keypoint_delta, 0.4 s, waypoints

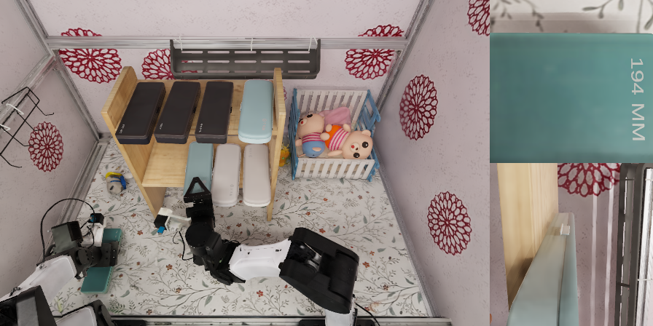R -130 651 434, -19 0 98, 1 -100 0, 91. L -438 859 355, -3 86 51, 100 3 2, 69. Camera 883, 0 77 64, 100 0 0

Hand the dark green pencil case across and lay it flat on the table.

R496505504500508498493499499 L501502500467495504549499507
